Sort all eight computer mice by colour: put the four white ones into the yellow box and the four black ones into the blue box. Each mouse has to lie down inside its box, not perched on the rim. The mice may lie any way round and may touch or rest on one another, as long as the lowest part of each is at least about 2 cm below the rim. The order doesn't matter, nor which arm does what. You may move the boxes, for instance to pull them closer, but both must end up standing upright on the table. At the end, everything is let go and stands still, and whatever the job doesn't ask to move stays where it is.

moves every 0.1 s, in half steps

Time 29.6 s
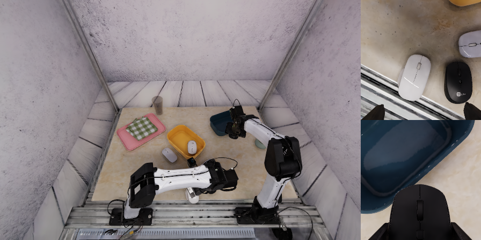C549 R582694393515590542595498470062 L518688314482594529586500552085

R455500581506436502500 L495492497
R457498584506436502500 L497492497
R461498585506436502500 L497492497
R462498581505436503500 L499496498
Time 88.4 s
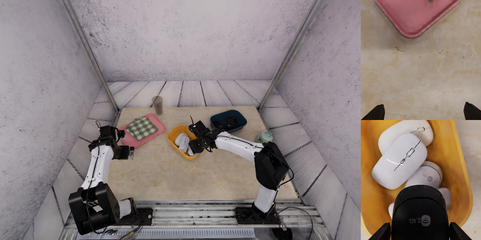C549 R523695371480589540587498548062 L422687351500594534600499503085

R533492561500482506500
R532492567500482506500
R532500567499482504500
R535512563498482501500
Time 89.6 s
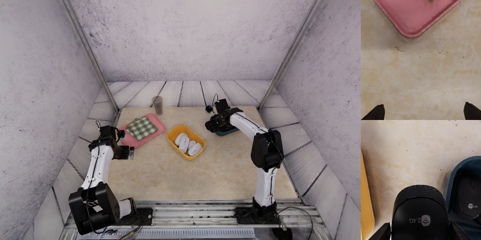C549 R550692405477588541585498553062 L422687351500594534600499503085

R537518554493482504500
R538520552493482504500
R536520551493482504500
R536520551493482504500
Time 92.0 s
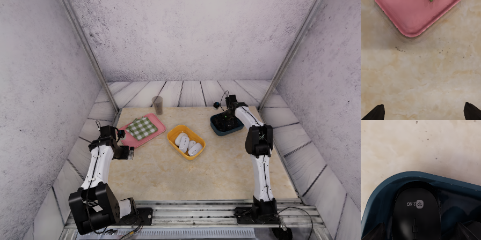C549 R566702425475589539582498558073 L422687351500594534600499503085

R489436478496492507500
R493446457494492507500
R497468427488492505514
R500464415492492506514
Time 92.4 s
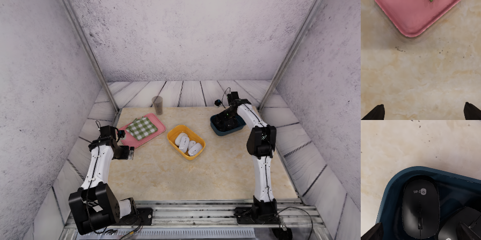C549 R567696420475590536582499558082 L422687351500594534600499503085

R497464441498492508508
R498464454504492507500
R496472462504492507500
R496484451500492506500
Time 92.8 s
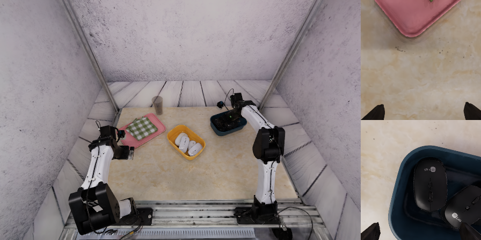C549 R568692411475590535582500557085 L422687351500594534600499503085

R492482467502492507500
R492480475504492507500
R494482478504492507500
R494486476504492507500
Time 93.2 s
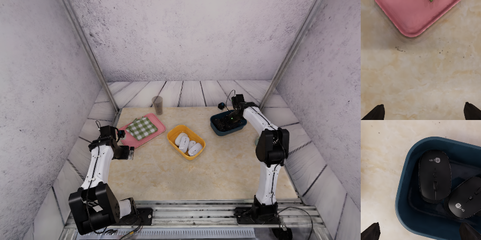C549 R569690408475590536582500557085 L422687351500594534600499503085

R494484476504492507500
R491484479504492507500
R491482479504492507500
R491484479502490507500
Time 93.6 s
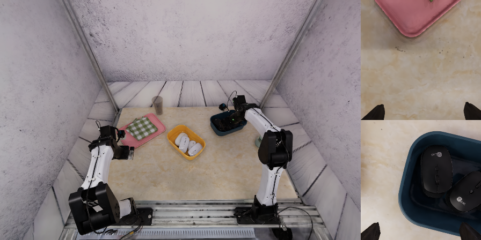C549 R570689404475590536582499557085 L422687351500594534600499503085

R491488481502490509500
R489490487502492509500
R489494489500492508500
R488494491500492506500
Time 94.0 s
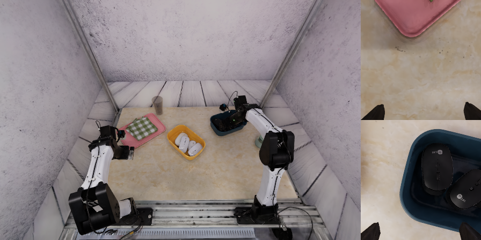C549 R570688403475590536582499558085 L422687351500594534600499503085

R488492493502492507500
R488492493502492507500
R488492493500492506500
R491494495501494504500
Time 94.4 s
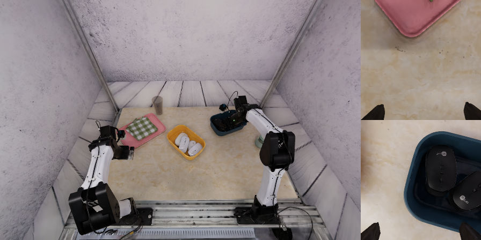C549 R569688402472589536581501559085 L422687351500594534600499503085

R494496498
hold
hold
hold
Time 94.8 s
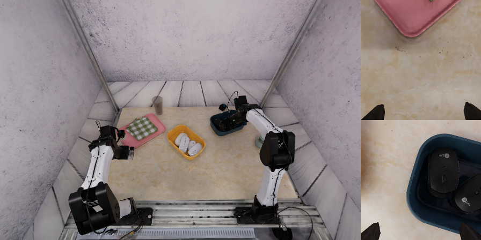C549 R568688402470589536579502561085 L422687351500594534600499503085

hold
hold
hold
hold
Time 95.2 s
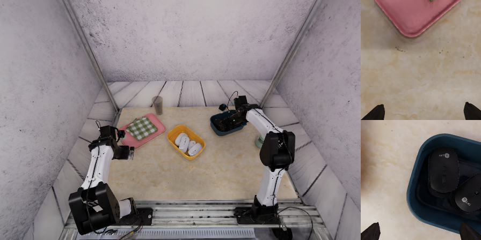C549 R568688402470589536579502561085 L422687351500594534600499503085

hold
hold
hold
hold
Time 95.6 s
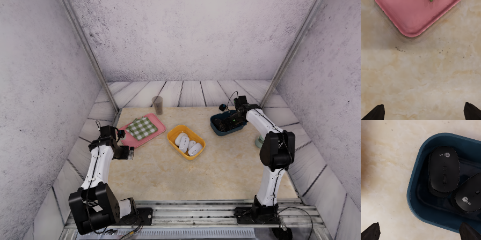C549 R568688402471589535579502561085 L422687351500594534600499503085

hold
hold
hold
hold
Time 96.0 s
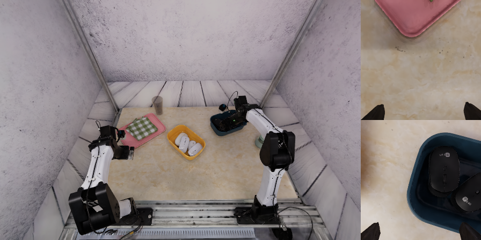C549 R568688402471589535579502561085 L422687351500594534600499503085

done
